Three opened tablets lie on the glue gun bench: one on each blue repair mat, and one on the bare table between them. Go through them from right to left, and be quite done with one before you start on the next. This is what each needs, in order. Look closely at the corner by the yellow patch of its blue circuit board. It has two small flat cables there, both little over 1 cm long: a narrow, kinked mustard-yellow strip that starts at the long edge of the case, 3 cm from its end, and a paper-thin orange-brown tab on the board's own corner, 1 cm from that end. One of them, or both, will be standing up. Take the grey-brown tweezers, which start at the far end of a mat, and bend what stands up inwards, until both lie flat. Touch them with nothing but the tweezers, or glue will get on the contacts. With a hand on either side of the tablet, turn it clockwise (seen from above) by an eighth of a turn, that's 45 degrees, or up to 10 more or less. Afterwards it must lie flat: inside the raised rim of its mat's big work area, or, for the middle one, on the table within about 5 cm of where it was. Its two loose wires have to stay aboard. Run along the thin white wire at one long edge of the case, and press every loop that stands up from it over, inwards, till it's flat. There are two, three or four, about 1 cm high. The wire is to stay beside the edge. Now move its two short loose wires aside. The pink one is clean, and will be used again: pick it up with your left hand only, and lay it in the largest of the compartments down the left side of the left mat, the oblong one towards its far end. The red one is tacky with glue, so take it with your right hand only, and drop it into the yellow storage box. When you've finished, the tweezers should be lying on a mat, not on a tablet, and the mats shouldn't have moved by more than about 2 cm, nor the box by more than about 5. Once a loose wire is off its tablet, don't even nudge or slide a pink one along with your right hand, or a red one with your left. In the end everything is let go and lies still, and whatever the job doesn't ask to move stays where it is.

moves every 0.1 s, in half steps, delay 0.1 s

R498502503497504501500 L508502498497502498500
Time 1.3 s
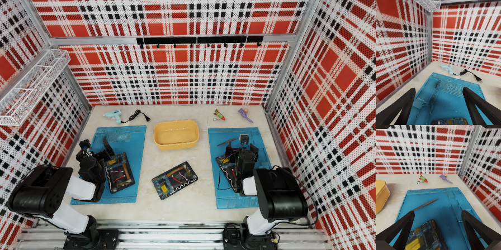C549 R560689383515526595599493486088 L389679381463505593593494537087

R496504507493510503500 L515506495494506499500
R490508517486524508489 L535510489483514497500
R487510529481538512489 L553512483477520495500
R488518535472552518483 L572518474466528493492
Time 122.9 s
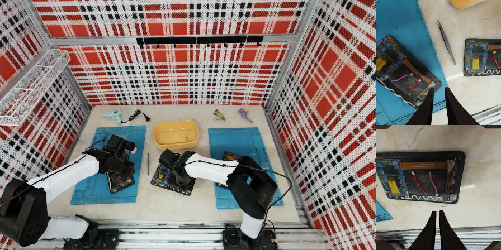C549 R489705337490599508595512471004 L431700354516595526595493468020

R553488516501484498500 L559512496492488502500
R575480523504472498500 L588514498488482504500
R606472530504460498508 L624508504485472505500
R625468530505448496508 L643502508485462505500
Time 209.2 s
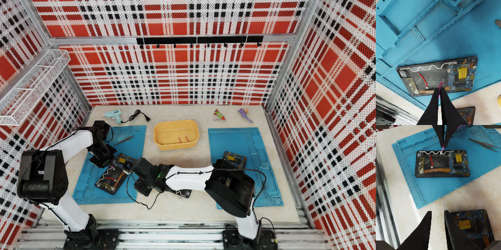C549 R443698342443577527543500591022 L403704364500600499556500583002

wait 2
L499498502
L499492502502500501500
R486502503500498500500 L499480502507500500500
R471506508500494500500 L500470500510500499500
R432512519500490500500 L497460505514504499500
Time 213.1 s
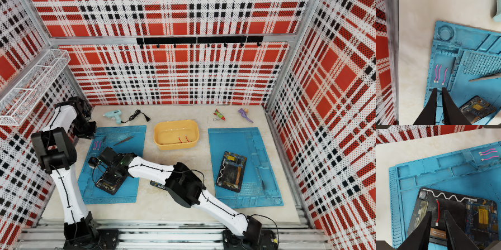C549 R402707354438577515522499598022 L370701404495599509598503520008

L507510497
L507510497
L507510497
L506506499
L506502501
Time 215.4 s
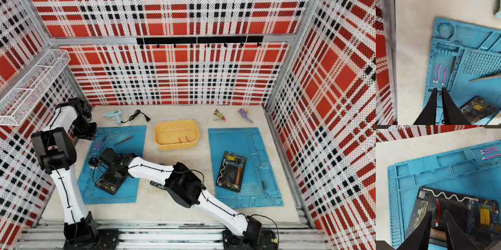C549 R402709354438578514522500598022 L370703403496600508598502520008

R497518505499502497500
R503516502498502496500
R503512502
R504512500498500496500
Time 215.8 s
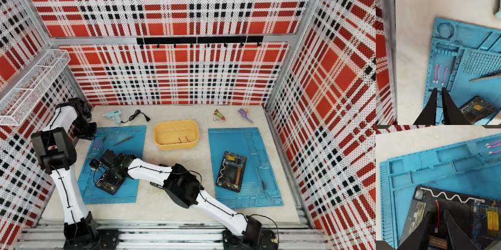C549 R401713355440579514522500598022 L370703403496600508598502520008

R504514500
R504514500
R504514500
R506514501
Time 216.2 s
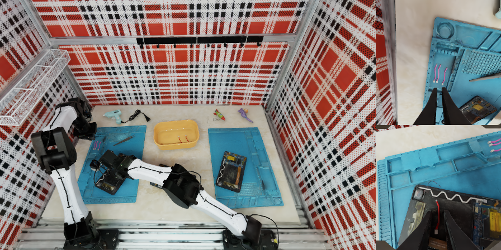C549 R401714355440579514522500598022 L370703403496600508598502520008

R504514500
R504514500
R506514501
R506514501
R506512501
R506514499
R506512499
R506512499
R507512500
R507512500
R507512497
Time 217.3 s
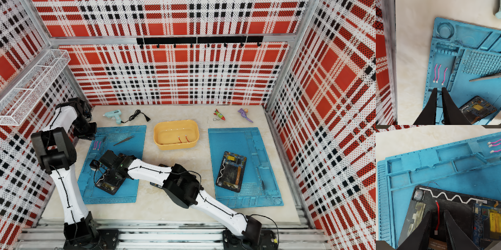C549 R401714355439578514522500598022 L370703403496600508598502520008

R508512495497500493500
R508512495497500493500
R507512497499500494500
R507512497
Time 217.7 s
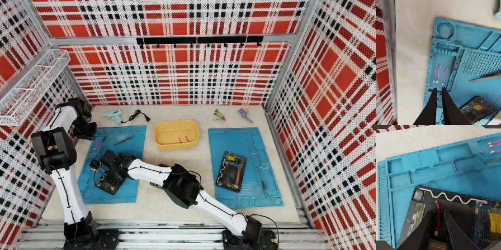C549 R401714355439578514522500598022 L370703403496600508598502520008

R508510498
R508510498
R508510498
R506510499
R506510499
R506508499498500496495
R506508499498500496495
R506508499499500497495
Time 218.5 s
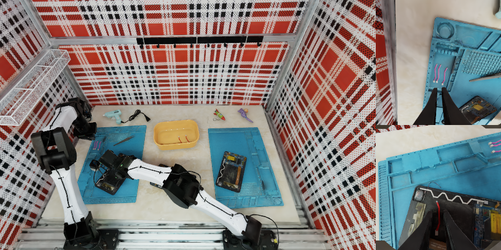C549 R401714354439578513521501598018 L370703403496600508598502520008

R506508499499502497495
R504508500499502497495
R506508501499502497495
R506508501500502496495
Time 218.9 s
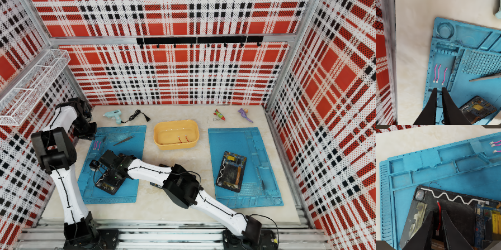C549 R401714354439578512521501598013 L370703403496600508598502520008

R504508500500502496495
R506508501502502497495
R505508503501502498495
R506508506501502498495
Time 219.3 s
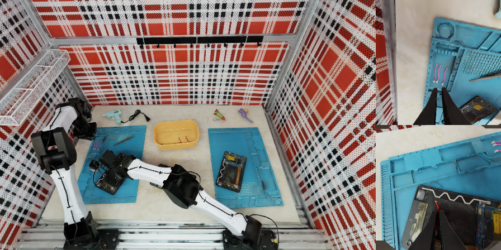C549 R400714353439579512521502598003 L370703403496600508598502520008

R505508503
R505508503
R505508503
R503504502501502498508
R503500502
R502486504503502502500
R500472504
R499454506506502506500
R496436507506502509500
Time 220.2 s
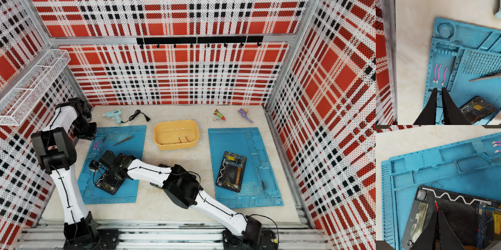C549 R400714353439579512521502598002 L370703403496600508598502520008

R498422515507502511500
R500406523509502512500
R503402530509502515500
R501398536509502515500
R498402534510502518500
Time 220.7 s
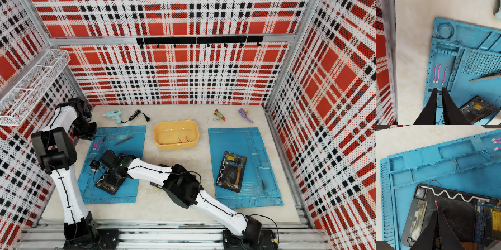C549 R402714354441580511521502598002 L370703403496600508598502520008

R493400531510500518500
R490400524510500518500
R489400521510500518500
R487400520512500519500
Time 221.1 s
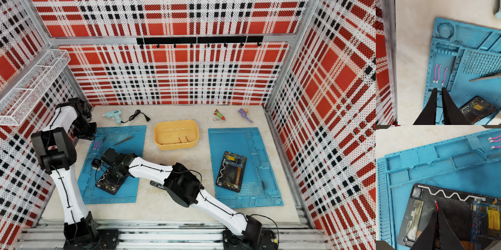C549 R403714355441580512521502598002 L370703403496600508598502520008

R487400520512500519500
R486402519510500518500
R479406515512500519500
R474418508510498518500
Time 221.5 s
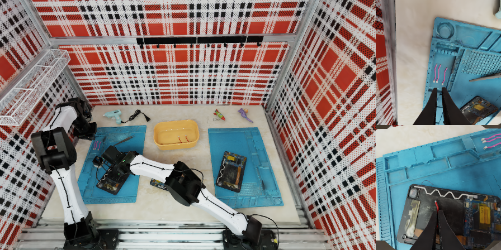C549 R405710358441580513523501597002 L370703403496600508598502520008

R472436504508498517500
R477460502506498513500
R484484499502498508500
R490500496
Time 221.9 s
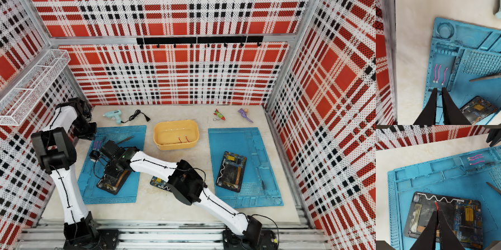C549 R403702360436575516523498597002 L370703403496600508598502520008

R493504496
R494504494
R496506495
R497508493
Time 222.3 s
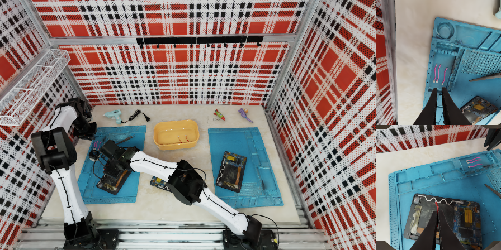C549 R402701360435574516523498597002 L370703403496600508598502520008

R499508494
R499508494
R500508496
R499508497
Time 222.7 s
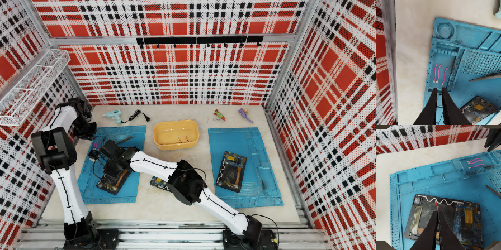C549 R402701360435574516522499597002 L370703403496600508598502520008

R501508498
R501508498
R503508499
R503508499
R507490504500504500500
R514474508
R533434523502510501500 L508490491503502499508
R551392536503516502500 L515478479504506500508
R586384562500526500500 L534446453512512500515
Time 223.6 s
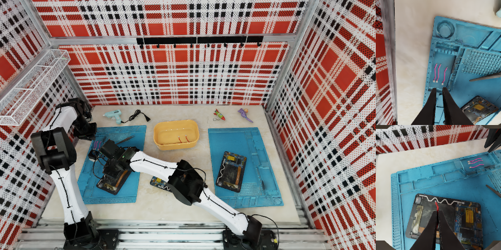C549 R403699359435575516522499597002 L370703402496600508598502520013

R611394587499536497500 L546414437520516503511
R642442609496546488500 L561388427527522502517
R657490615491550480500 L568378427531526503512
R663520612486550477500 L567390429529528502517
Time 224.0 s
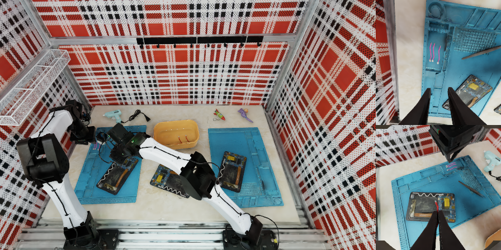C549 R420683374439574527540499592002 L379687387496599517599502512037

R663526605484550476500 L565406425526526500511
R661514601487550480500 L552434443517522499510
R658500598489550484500 L540458459510518499505
R660494594490548486500 L523486481503512499500
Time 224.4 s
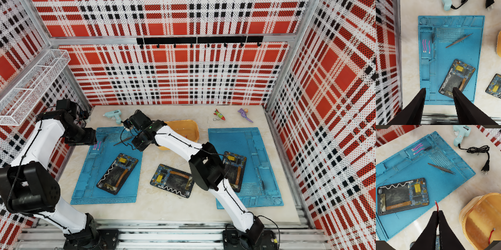C549 R443689391454582534561500579002 L387671376497595531600503502051

R659494593488548488500 L514506490497508498500
R646506583488544488500 L508512495497504498500
R632512572490540489500 L506510499
R592536549490530489500 L506510501
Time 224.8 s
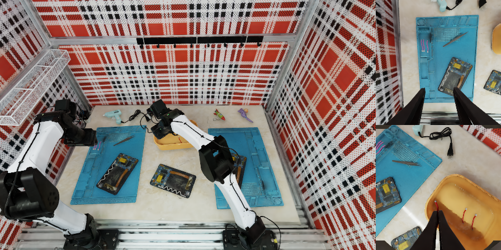C549 R463689405464585539575502566002 L388671375497595530600503500051

R562566529487520487500 L505506503
R532592508485512486514 L505504503
R522614499482508484500 L502504504
R520598498483506485505 L502504504
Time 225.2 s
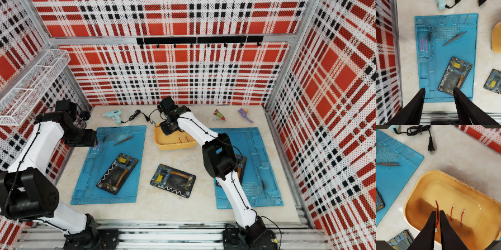C549 R471696411471588538581501558014 L389672374498595530600502499051

R520576498487506490500 L501504503
R516536501493506493504 L501502503
R515504502498506496500
R517470503501506498500
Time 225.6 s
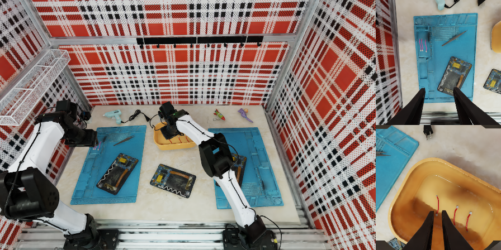C549 R472702410473590535581502558017 L389672374499595530600502499051

R517440503504504500500
R524410496506506501500
R531386488509506501500
R562380461507508500510
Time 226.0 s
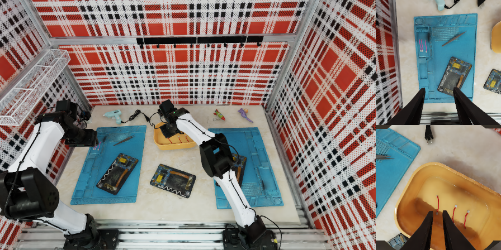C549 R472696410472589536581502558017 L389672375499595530600502499051

R590384438504510498510
R619406409498512496516
R631422405494512494512
R636440405493514493517
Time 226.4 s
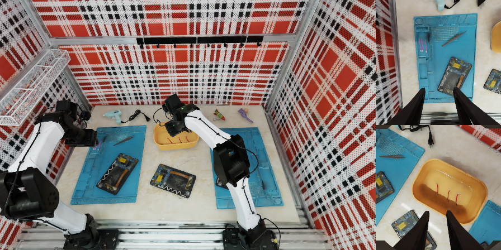C549 R485678396473589538583502556037 L389672375499595530600502499051

R630450404492512490511
R603468418492508490509
R580480434492506490500
R551496463494504491500
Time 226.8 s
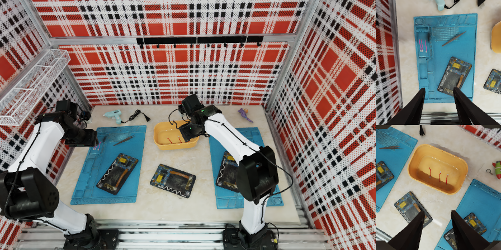C549 R500669384475589539586502551051 L389672375499595530600502499051

R535512477491502492500
R526516485493502493500
R523514486493502493500
R522512488493502493500
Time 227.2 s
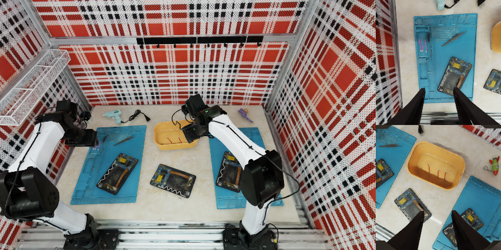C549 R502669383476589538586501551051 L389672375499595530600502499051

R522512488494502494500
R518510490496502495500
R514506492
R507496497
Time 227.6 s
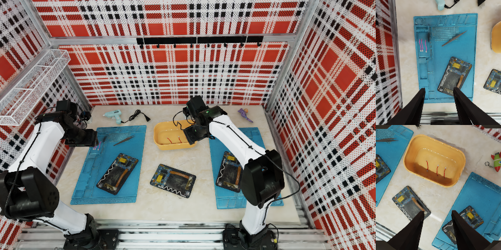C549 R504671381478591534586501550051 L389672375499595530600502499051

R503490499
R502492501
hold
hold
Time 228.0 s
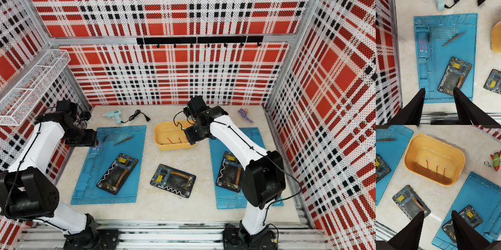C549 R504670381478591535586501551051 L389672375499595530600502499051

hold
hold
hold
hold
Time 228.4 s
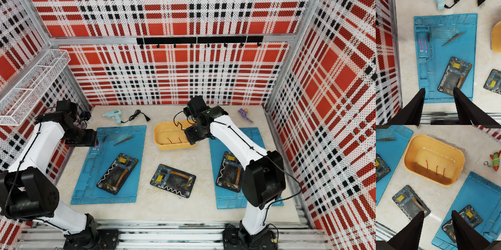C549 R505670381478591535586501550051 L389672375499595530600502499051

hold
hold
hold
hold
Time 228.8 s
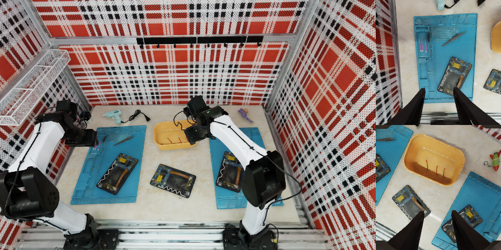C549 R505670381478591535586501550051 L389672375499595530600502499051

hold
hold
hold
hold
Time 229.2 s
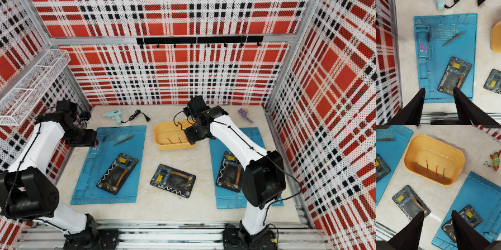C549 R505670381478591535586501550051 L389672375499595530600502499052

done
